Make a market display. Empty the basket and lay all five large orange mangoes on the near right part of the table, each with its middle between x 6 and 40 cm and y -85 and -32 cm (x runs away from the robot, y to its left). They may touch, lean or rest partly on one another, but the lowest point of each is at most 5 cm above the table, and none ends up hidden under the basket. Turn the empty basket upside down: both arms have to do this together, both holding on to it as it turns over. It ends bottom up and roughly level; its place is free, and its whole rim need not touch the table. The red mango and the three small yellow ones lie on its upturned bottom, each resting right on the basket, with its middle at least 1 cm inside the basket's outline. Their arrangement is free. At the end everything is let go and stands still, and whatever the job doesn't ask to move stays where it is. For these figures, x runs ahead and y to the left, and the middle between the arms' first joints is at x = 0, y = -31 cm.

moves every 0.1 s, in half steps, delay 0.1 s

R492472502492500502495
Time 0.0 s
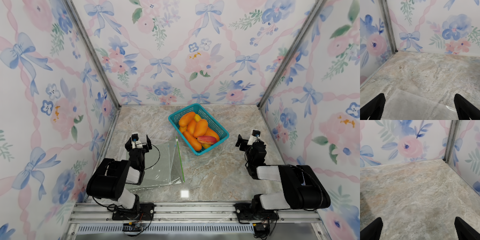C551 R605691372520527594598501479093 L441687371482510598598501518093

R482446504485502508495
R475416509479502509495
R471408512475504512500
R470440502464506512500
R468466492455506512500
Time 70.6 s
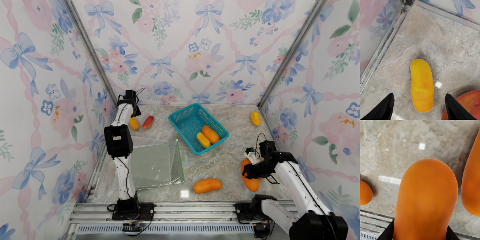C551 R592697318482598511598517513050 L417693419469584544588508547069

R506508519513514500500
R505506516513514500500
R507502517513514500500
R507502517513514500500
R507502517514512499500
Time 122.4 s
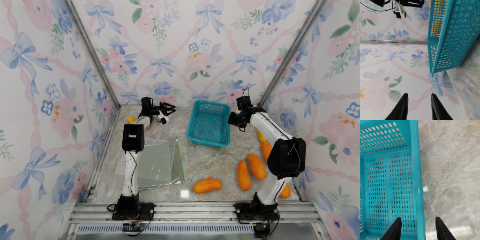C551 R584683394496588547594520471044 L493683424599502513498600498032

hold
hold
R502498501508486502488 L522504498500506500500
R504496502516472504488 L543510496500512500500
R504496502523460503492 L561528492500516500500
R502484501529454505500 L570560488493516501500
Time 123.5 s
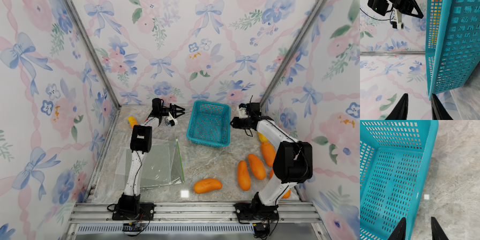C551 R588687395477578558597524506032 L510688422600502502498600501032

R490466510550448495500 L518550496495502502500
R488464509551450494500 L503540499493500501500
R489464508552452492500 L496534503493498501500
R489462508555452491500 L494534503493498501500
R490464506556454489500 L495536502492498502500
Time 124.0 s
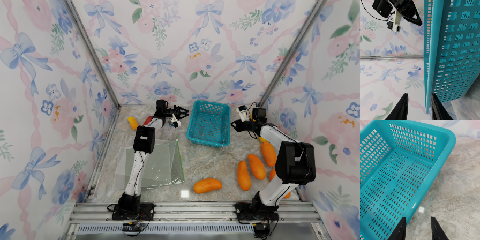C551 R589688397463566566592516536032 L516690420600501499499600502032

R490466506556454489500 L495534502492500502500
R488470505555456487500 L495526502495500502500
R488476505555456487500 L495518502
R490488501551458485500 L495506502
R491500500550460484500 L497496501
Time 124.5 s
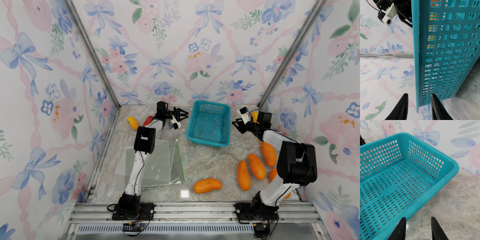C551 R590685399450546573580493560032 L515696421600502499498600498032

R492502498550462484500 L500492500
R490500497551462482500 L501492498
R492498498551462482500 L501492498
R493498496552464480500 L501492498
R492500493552466480500 L501494498
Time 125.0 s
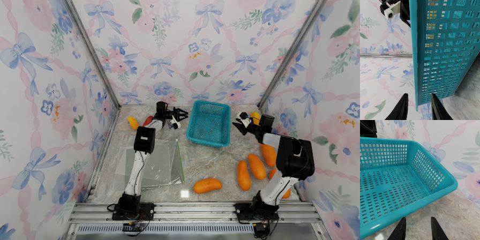C551 R591687400441534573567469568032 L515696421600502499498600498032

R491502491552466480500 L501494498
R491504491550466479500 L501494498
R491504491550468479500 L501494498
R494502490550470479500 L501494498
R493500492553470478500 L501494498
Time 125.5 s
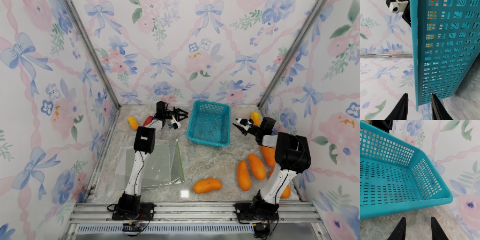C551 R592689401432521570549443565032 L515695421600502499498600498032

R495498493553472478500 L501494498
R496496495553472478500 L501496498
R497492496554472477500 L500496500
R499492497555474478500 L501496498
R498496495554474477500 L500496500
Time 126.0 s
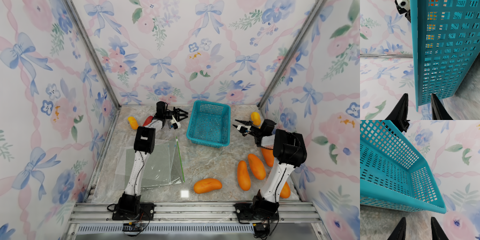C551 R593691402424511564531420551032 L515695421600502499498600498032

R497500494554476477500 L500496500
R497502494552476476500 L500496500
R498500495552476476500 L500496500
R500502496552478476500 L500496500
R499506493549478476500 L500496500
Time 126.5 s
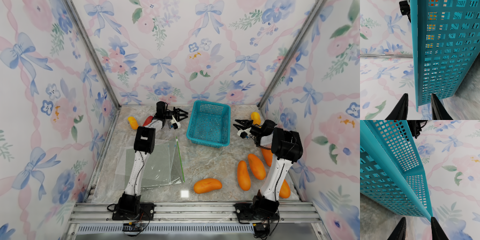C551 R593692402417503556513404525032 L515695421600502499498600498032

R498508492549478476500 L500496500
R498506492534484484500 L500496500
R498504492521490491500
R498502492509494496500
R498504495
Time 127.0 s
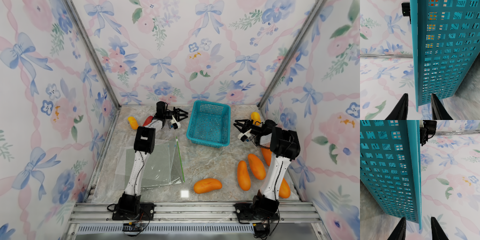C551 R593692402413500548500400501032 L515695421600502499498600498032

R500506496
R499506497
R501506498
R501506498
R500504500
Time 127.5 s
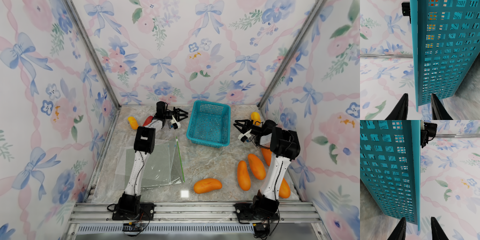C551 R593692401412500547500400500032 L515695421600502499498600498032

hold
hold
hold
hold
R496500500 L505492498
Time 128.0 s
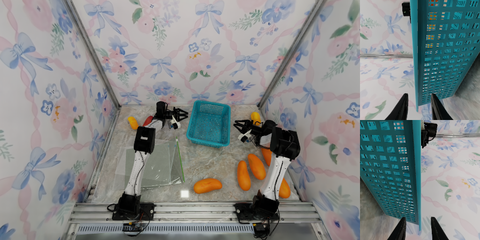C551 R593693401412500547500400501032 L515695421600502499498600498032

R491500500499498502500 L509486496
R480500498500496500500 L519486490500502500500
R471500498500492500500 L525490486500504500500
R462498498500490500500 L532498483497506501500
R452496497500488500500 L539508478496508500500
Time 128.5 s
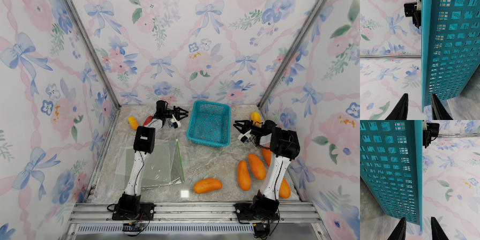C551 R592693401412500547500400501032 L516692420600502498498600500032

R459498496500490500500 L533510481496506500500
R465498497500492500500 L528510486496504500500
R470498497500494500500 L523512487495504502500
R474496497 L516514491
R472496496500494500500 L517514489
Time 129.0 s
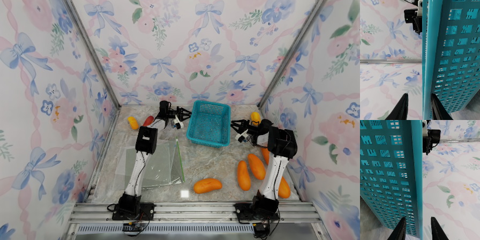C551 R587693401409500542501400502032 L521692417600502495498600500032

R472498496500494500500 L520514488496504503500
R477496497 L517512489
R477496497 L516512491
R479496498503496499500 L516510491
R481496497 L514508491
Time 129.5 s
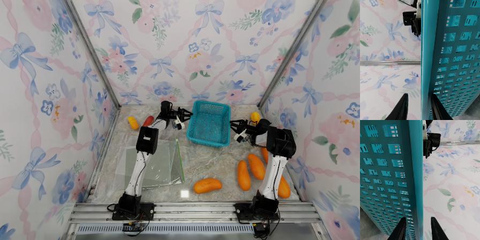C551 R584693401409500541501400502032 L523693416600502493498600500032

R481496497 L514506491
R485496499 L514506491
R488496498 L513506493
R489496499 L513506493
R489496499 L513508493
R490496497502498501468 L510506494497502501468
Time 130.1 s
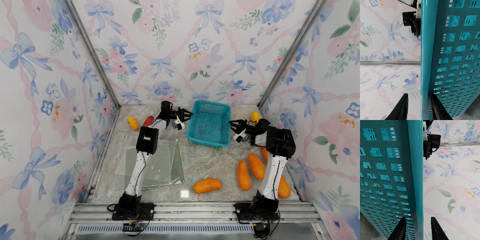C551 R583693401408500540501400502032 L523693416600502493498600500032

R492496498502498501468 L506506497497500501468
R489496499500498500486 L507502495498502499487
R486500497 L513504493498502499495
R486500497 L513504493498502499495
R486500497 L513502493498502499495
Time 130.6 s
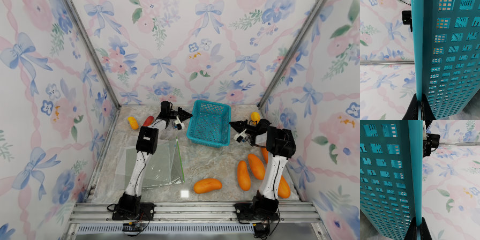C551 R584693401409500541500400500005 L522693417600503494497600500005

R486500497 L513502493
R486500497 L510502494
R488500498 L510502494
R488500498 L510502494
R488500498 L510502494
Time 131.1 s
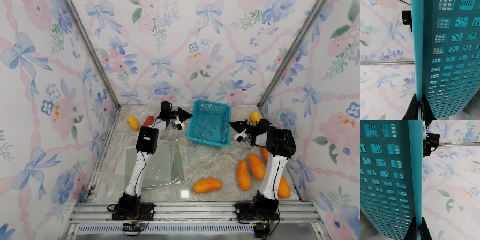C551 R584693401409500540500400500005 L522693417600502494498600500005

R488500498 L509502496
R488500498 L509502496
R488500498 L509502496
R488500498 L509502496
R488500498 L509502496
R488500498 L509502496
R488500498 L509502496
R488500498 L509502496
R488500498 L509502496
R488500498 L509502496
R488494496 L506500497
R489486494 L505500496
R489474494495498502496 L505486496495502502495
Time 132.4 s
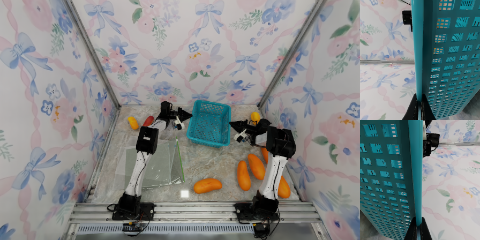C551 R584692401409500540500400501005 L522693417600502494498600499005

R489462494492498502496 L505472496492502502495
R490444493483498507496 L504454493483502502495
R489426492477498508496 L505434491475502505495
R488418489469500511496 L503424490468500505495
R488414489466500513496 L502420488462500507495
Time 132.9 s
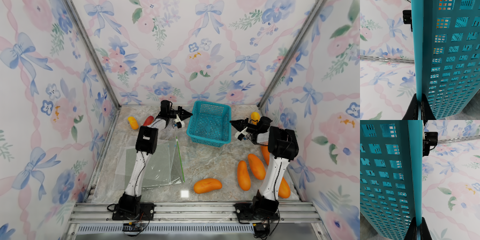C551 R584688401409501541504401511005 L522689416600502494497599488005

R485424485457500516496 L500426484455500508495
R484436483451500519496 L501438482450498509495
R484452480447500522496 L500454479445498509495
R484460480446502521496 L498464478443498508495
R484462480446502521496 L498468478443498508495
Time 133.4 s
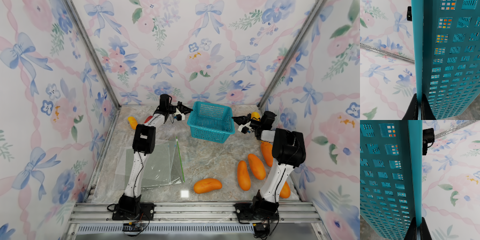C551 R584677399409503542513408536005 L522678414600504494494592462006

R483460482446502521496 L498468478443498508495
R484460483447502522496 L498470478443498508495
R484462483447502522496 L498472478443498508495
R484466483447504522496 L498476478443498508495
R485468485447504522496 L498480478443498508495
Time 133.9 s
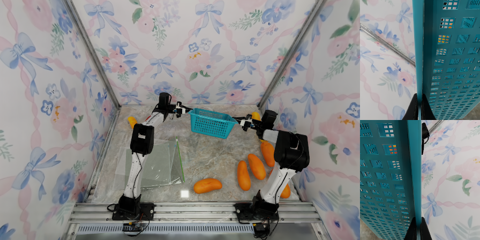C551 R583674396410506543526427564005 L521674412600506496492573432006

R486468488447504522496 L500482479444498506495
R487470491449504523496 L501482482444498506495
R488472493449504523496 L501484482444498506495
R488470493449504523496 L502482483445500505495
R488470493452502522496 L502480483447500505495
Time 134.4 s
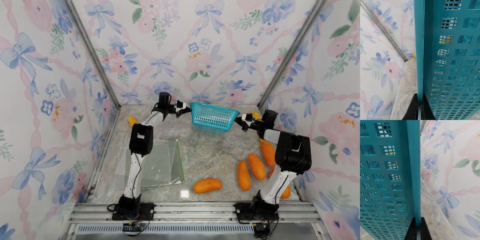C551 R582674395411509545538459583005 L521674411600509497494541409006

R489468494452502522496 L502476483448500504495
R491464495454502523496 L502472483448500504495
R490460497455504524496 L504466484451500503495
R492454498458504523496 L504462484451500503495
R492452498458502523496 L504460484452500501495
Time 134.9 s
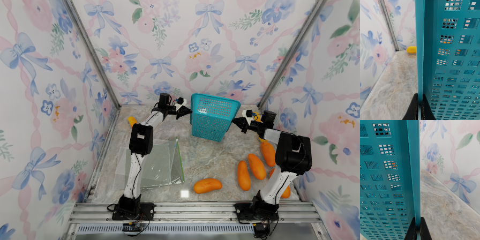C551 R582676394412513546545491589005 L521676411599512498497509400005

R492454498460500524496 L504460484451502498495
R492454498459500526496 L502460483451502498495
R490460497459500526496 L502464483451504498495
R490464497459498526496 L503470481451504498495
R490468497459498526496 L502476480451506498495
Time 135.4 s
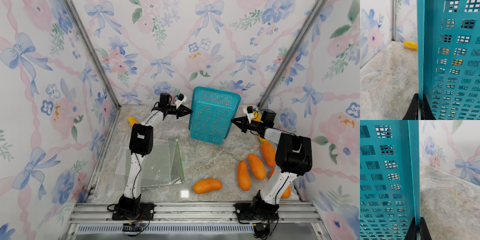C551 R582677394412515546548525584005 L521676411599514500503476403005

R490474497459498526496 L501484478449506497495
R491486495460500524496 L500496475448506499495
R491496495458500523496 L501510473445508500495
R491506495456500522496 L499520472444506502495
R492516493454502523496 L498528474443506501496
